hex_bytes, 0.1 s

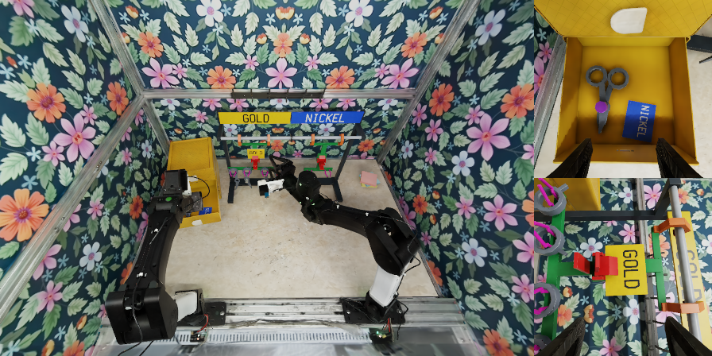R 22 605 563, -61 -6 79, 4 -100 -4, 71. L -280 680 440, -12 81 57, 98 1 20, 54. Camera 886, 0 77 63, 100 0 0

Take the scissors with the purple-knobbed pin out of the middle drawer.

8008008008008008003057FD8048218037C97FB60D
